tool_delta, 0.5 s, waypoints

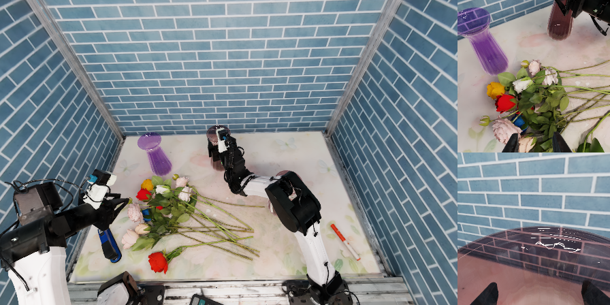R -59 641 598, -36 -4 93, 93 0 36, 70. L -331 554 274, 36 61 70, 88 2 -47, 29. Camera 846, -1 78 63, 100 2 0

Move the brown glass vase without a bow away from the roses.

R500500500500498499459 L497504503498500499499
